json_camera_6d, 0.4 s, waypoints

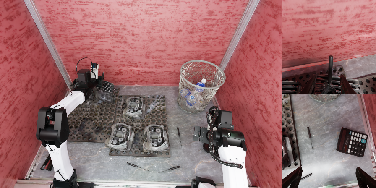R 317 203 728, 11 24 96, 98 15 -15, 90. L -268 -111 983, 18 -44 88, 98 18 -11, 37. Camera 882, 0 -67 -74
{"right": {"position": [0.317, 0.203, 0.728], "rotation": [0.183, -0.958, 0.219, 0.977, 0.152, -0.152], "gripper": 0.090}, "left": {"position": [-0.268, -0.111, 0.983], "rotation": [0.112, -0.878, -0.466, 0.976, 0.184, -0.112], "gripper": 0.037}}

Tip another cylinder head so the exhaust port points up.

{"right": {"position": [0.316, 0.203, 0.728], "rotation": [0.183, -0.958, 0.219, 0.977, 0.152, -0.152], "gripper": 0.090}, "left": {"position": [-0.262, -0.086, 0.926], "rotation": [0.088, -0.907, -0.412, 0.977, 0.159, -0.142], "gripper": 0.038}}
